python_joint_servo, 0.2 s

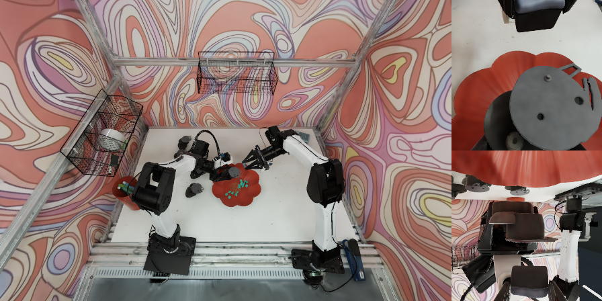R joints 24 124 107 -69 -66 95, 330 13 188, -35 84 -41, -93 -38 1, 30. L joints -13 97 56 -22 54 53, 320 91 116, 8 -85 -53, -99 -14 7, 56. Camera -143 55 895, 61 7 -79, 10 -99 0
right.servo_j([0.425, 2.171, 1.868, -1.205, -1.147, 1.653])
right.gripper.move(0.030)
left.servo_j([-0.227, 1.702, 0.984, -0.380, 0.936, 0.932])
left.gripper.move(0.056)

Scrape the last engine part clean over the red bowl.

right.servo_j([0.425, 2.160, 1.864, -1.197, -1.149, 1.659])
right.gripper.move(0.000)
left.gripper.move(0.015)
